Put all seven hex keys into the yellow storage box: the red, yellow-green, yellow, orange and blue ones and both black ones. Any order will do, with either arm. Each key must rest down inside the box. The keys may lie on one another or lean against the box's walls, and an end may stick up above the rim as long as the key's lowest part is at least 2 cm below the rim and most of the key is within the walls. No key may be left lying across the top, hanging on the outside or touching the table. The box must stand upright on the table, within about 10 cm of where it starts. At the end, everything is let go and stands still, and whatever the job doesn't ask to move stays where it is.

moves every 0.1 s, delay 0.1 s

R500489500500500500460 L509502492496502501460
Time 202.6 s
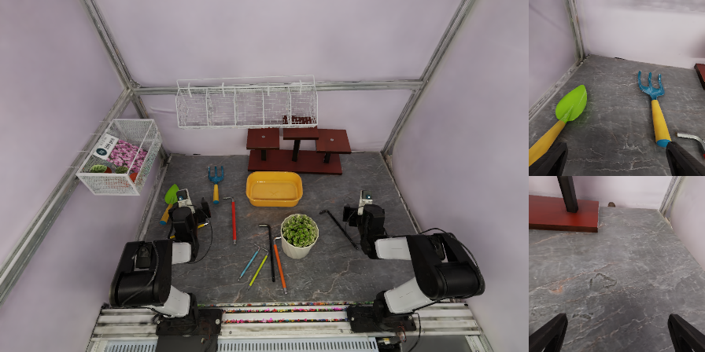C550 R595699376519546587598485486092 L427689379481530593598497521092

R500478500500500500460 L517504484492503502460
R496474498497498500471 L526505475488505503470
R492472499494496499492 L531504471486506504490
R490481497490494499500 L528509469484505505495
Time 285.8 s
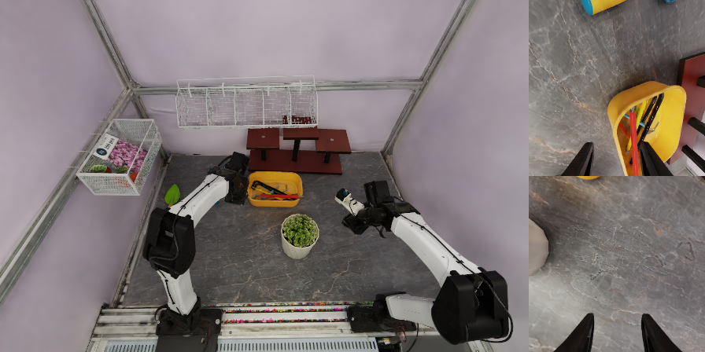C550 R577686354480590538575489565044 L477685384507590543521457588044

L494507497
L495505498
L497504499
L497504498
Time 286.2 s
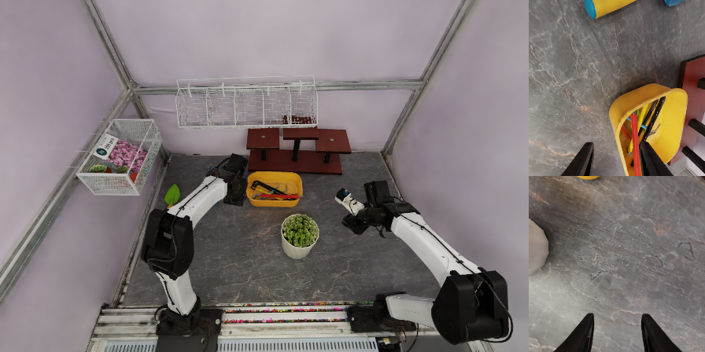C550 R577686354480590538575489565044 L477685384507590543521456588044

L496504497
L496504497
L497504498
L498502498
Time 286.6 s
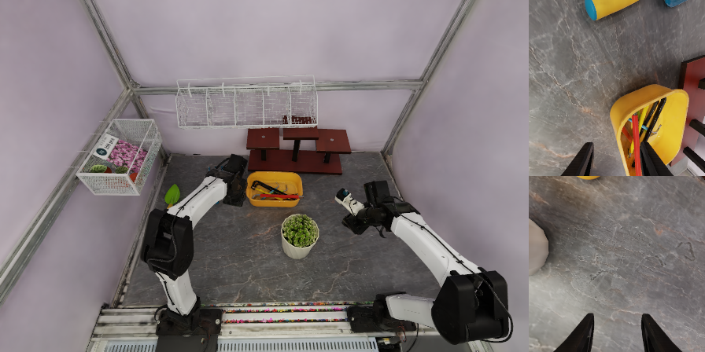C550 R577686354480590538575489565044 L476686384506590543521457588044

hold
hold
hold
hold
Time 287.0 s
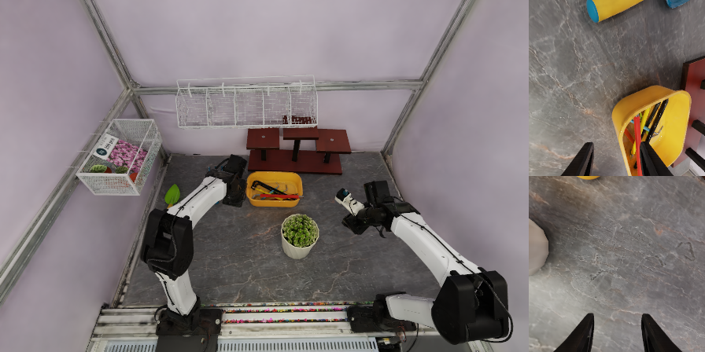C550 R577686354480590538575489565044 L476686383506590542522457588044

hold
hold
hold
hold
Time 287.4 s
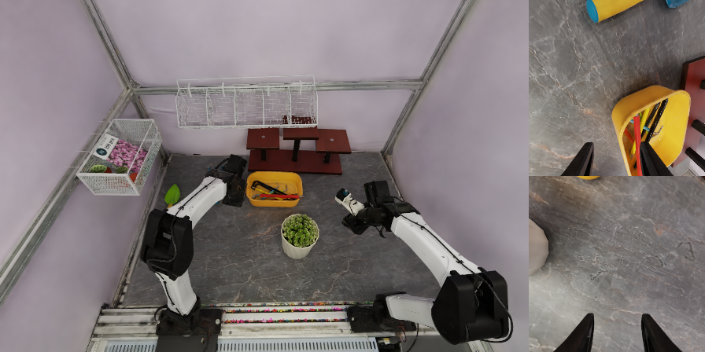C550 R577686354480590538575489565044 L476686383507590543522457588044

hold
hold
hold
hold
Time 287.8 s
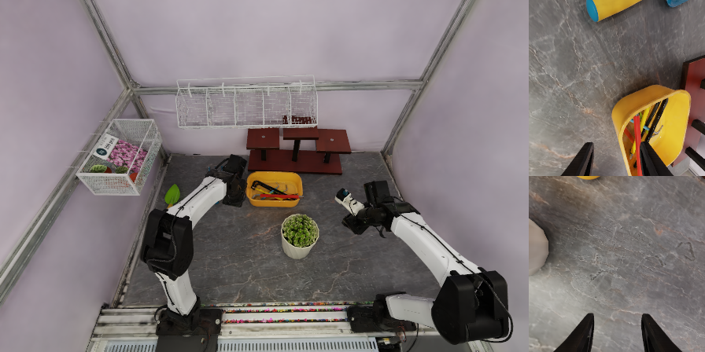C550 R577686354480590538575489565044 L476686383507590542522457588044

hold
hold
hold
hold
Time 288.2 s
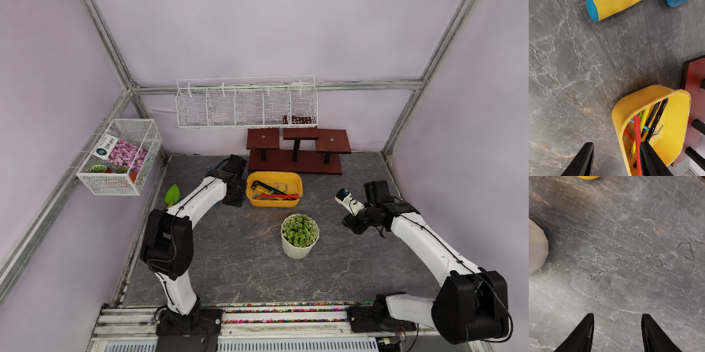C550 R577686354480590538575489565044 L476686383507590542522457588044

done
